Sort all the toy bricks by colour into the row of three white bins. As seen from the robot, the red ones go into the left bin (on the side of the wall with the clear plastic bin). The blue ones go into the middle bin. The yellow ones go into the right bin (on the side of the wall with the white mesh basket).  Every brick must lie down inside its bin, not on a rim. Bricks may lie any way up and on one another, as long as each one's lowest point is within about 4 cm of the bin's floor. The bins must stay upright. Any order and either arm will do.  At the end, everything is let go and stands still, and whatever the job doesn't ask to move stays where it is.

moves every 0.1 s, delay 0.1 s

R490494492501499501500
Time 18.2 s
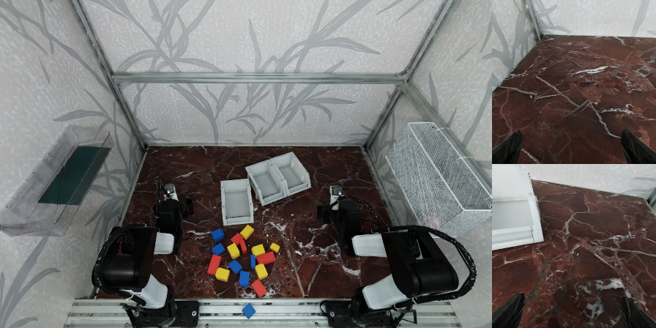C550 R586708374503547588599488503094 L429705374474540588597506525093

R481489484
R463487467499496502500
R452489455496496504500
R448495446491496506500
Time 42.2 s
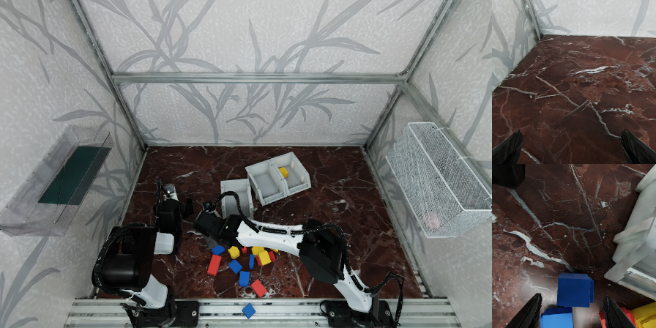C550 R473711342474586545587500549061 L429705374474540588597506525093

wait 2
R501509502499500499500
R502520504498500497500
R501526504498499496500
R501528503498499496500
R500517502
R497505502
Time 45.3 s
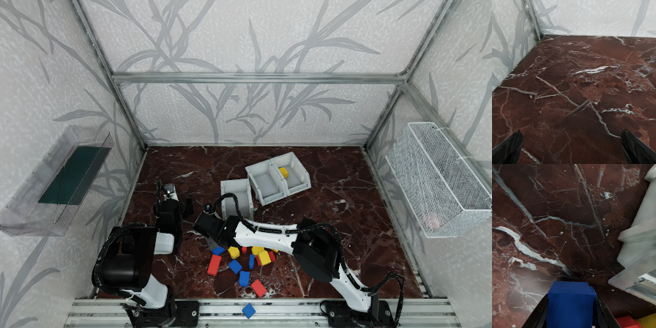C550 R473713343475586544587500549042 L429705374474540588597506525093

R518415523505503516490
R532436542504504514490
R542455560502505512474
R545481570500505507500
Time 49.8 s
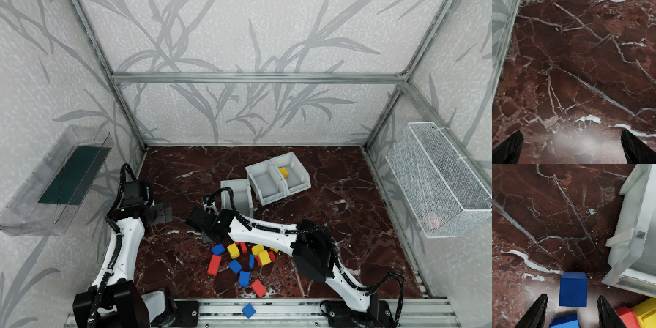C550 R471708346482586547594501535050 L419693349487587547597501525093

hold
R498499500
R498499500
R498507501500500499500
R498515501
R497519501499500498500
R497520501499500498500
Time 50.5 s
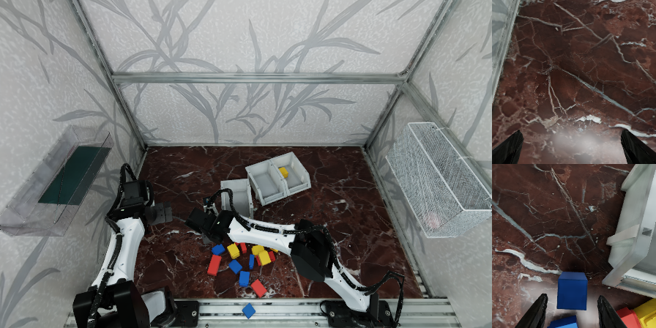C550 R471712346483587547594499535050 L419693349487587547597501525093

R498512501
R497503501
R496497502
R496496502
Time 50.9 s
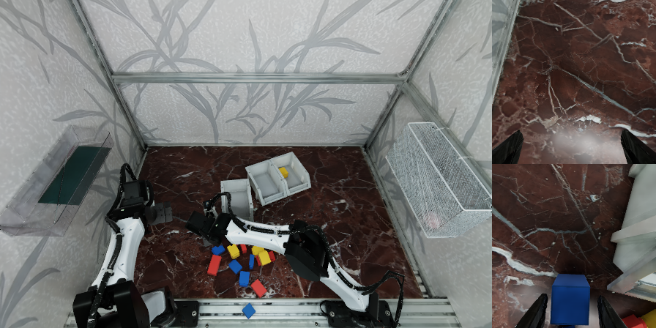C550 R472716345486588546594497535050 L419693349487587547597501525093

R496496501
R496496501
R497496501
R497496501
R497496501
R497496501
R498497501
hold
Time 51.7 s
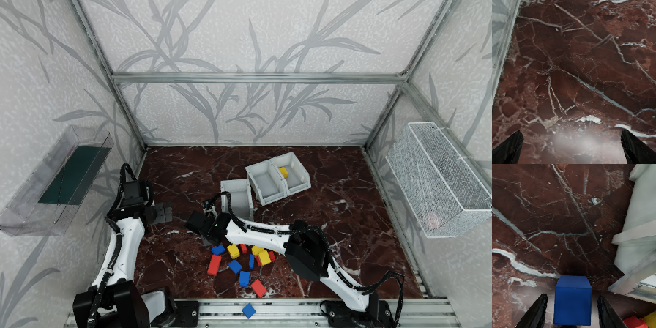C550 R471715346485587546594498535050 L419693349487587547597501525093

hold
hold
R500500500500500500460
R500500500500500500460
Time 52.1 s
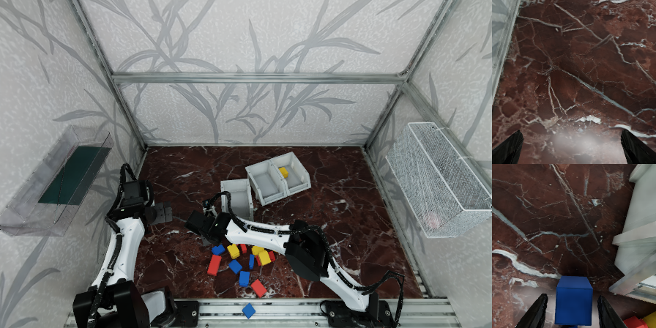C550 R471715346484587546594498535041 L419693349487587547597501525093

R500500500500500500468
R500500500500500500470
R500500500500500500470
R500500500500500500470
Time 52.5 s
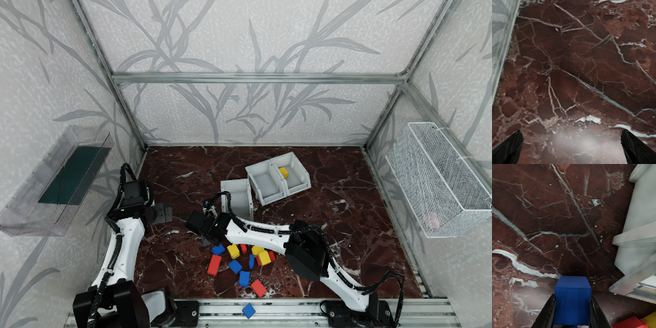C550 R471715346484587546594498535031 L419693349487587547597501525093

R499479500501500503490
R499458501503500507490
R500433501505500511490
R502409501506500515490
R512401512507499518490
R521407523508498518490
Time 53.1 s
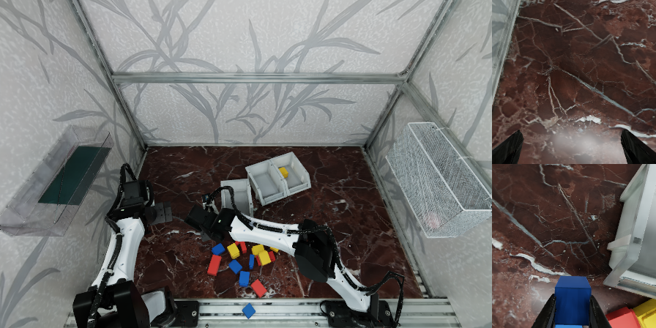C550 R470701346477584549593505535031 L419693349487587547597501525093

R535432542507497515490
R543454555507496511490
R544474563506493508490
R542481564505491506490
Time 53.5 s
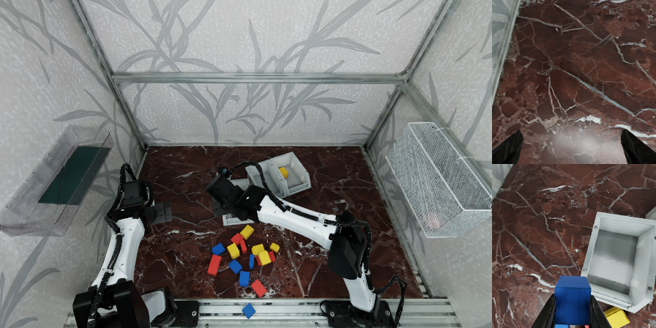C550 R482681361466576555593517534031 L419693349487587547597501525093

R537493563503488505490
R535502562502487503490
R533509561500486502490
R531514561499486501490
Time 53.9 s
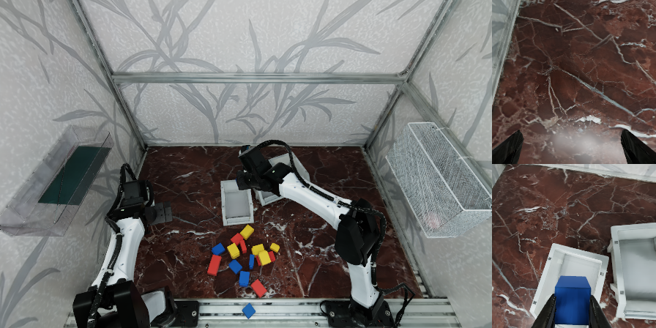C550 R501682387463576554591519537031 L419693349487587547597501525093

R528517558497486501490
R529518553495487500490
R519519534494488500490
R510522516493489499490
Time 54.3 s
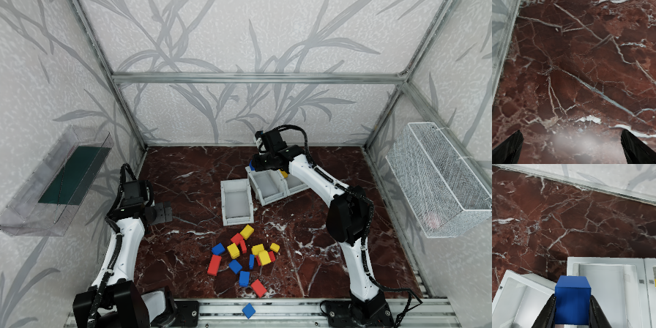C550 R513687411460576551589520541031 L419693349487587547597501525093

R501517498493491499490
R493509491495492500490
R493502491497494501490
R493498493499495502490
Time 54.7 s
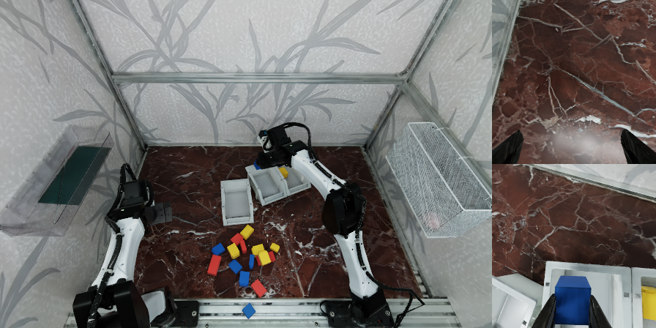C550 R515693412459580545588521543031 L419693349487587547597501525093

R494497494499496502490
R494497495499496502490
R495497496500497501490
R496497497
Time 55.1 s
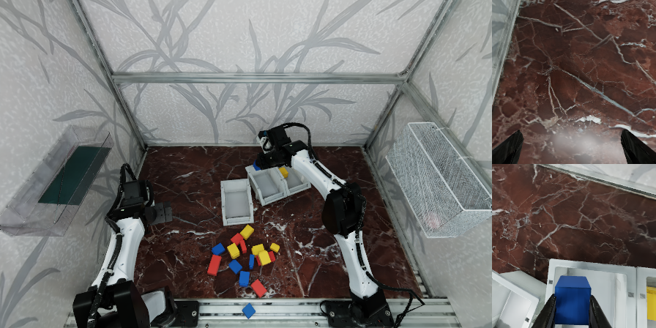C550 R514693411457580543586522545031 L419693349487587547597501525093

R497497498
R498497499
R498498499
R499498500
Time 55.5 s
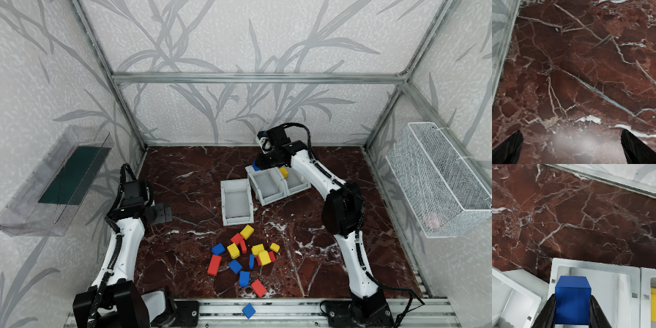C550 R513693410457580542586522546031 L419693349487587547597501525093

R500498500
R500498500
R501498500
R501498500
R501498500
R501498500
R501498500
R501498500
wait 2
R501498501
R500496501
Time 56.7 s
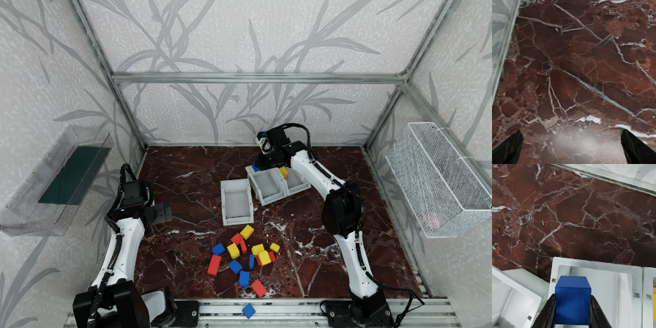C550 R513693410457580542586522546031 L419693349487587547597501525093

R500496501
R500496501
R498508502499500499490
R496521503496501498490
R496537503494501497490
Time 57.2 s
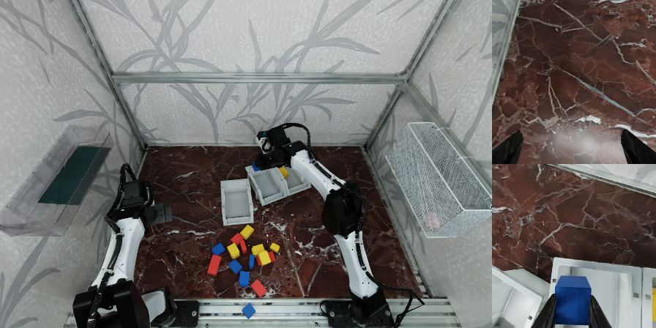C550 R513693410457580542586522546031 L419693349487587547597501525093

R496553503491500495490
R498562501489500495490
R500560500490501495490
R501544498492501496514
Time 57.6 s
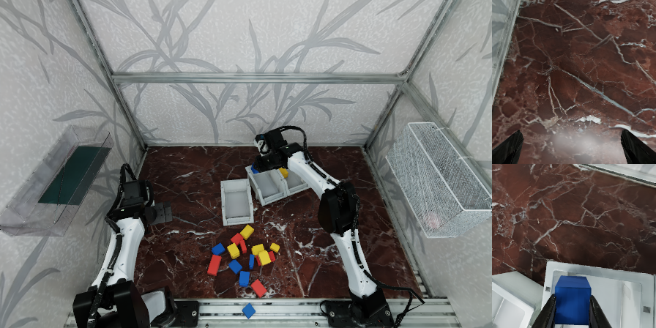C550 R512700411458582539586522546031 L419693349487587547597501525093

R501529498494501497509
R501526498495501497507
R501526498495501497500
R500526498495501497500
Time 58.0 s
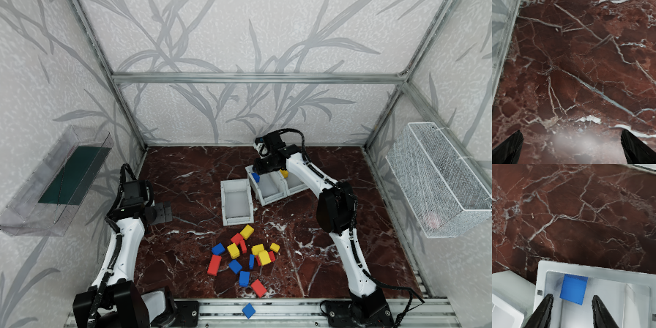C550 R512703411459583538586522545040 L419693349487587547597501525093

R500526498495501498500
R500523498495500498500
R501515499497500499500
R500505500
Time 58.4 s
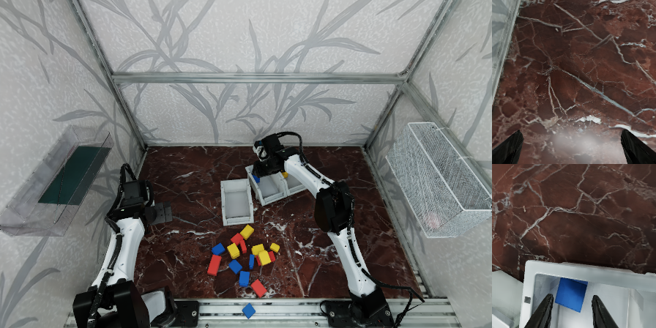C550 R512709410461585535587522544039 L419693349487587547597501525093

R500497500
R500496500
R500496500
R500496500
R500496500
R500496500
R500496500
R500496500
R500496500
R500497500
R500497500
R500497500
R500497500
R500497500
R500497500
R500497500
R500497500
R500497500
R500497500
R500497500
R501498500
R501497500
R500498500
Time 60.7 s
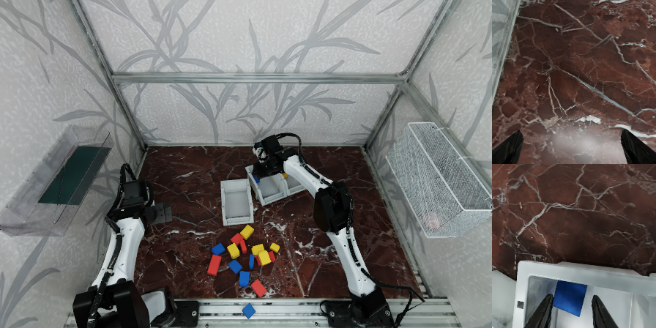C550 R512710410461585535587522544039 L419693349487587547597501525093

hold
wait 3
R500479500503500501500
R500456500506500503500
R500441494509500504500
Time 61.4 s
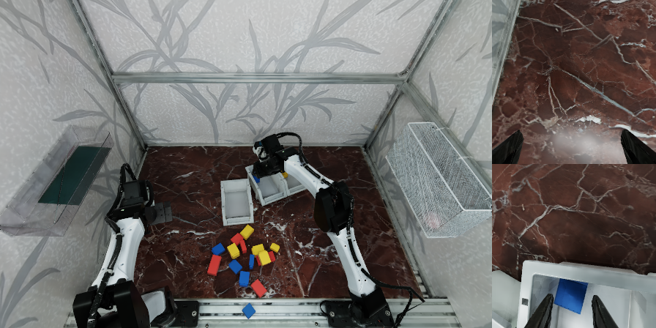C550 R512708410460585535587522544039 L419693349487587547597501525093

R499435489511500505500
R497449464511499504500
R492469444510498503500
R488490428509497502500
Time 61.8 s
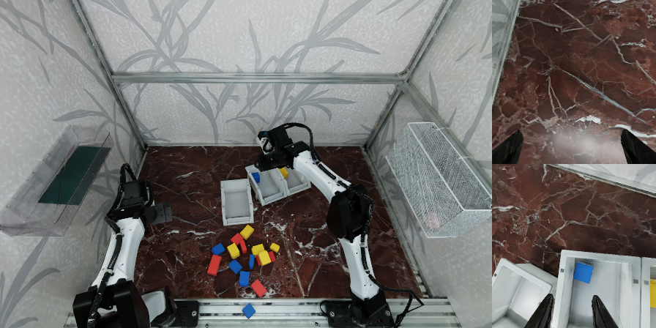C550 R514688402456579542585522547039 L419693349487587547597501525093

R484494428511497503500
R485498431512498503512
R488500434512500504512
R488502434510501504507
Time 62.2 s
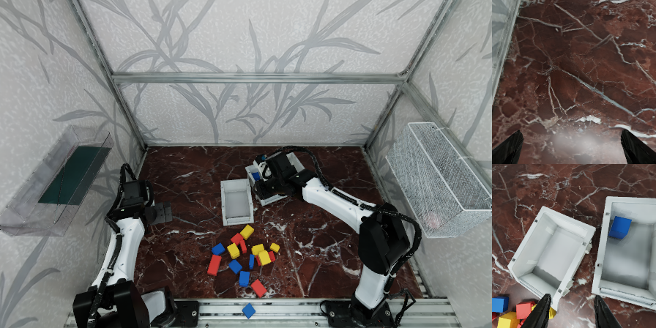C550 R511687372453577542581520555047 L419693349487587547597501525093

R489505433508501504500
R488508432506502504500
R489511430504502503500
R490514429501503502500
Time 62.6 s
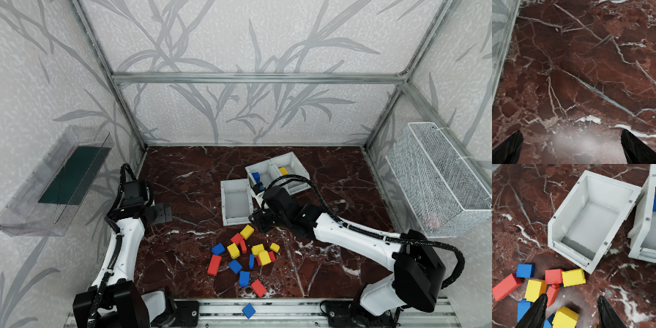C550 R508688344448574543577519561050 L419693349487587547597501525093

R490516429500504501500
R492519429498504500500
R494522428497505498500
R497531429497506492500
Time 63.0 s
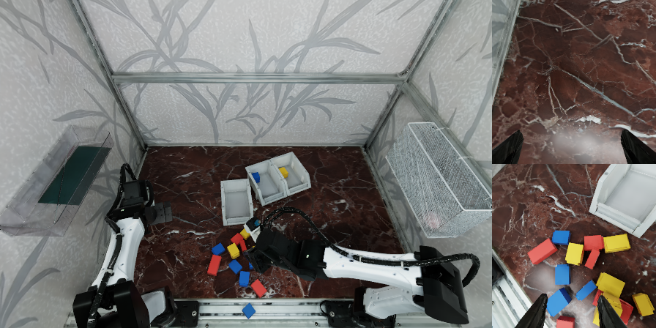C550 R504691315444574538572521566050 L419693349487587547597501525093

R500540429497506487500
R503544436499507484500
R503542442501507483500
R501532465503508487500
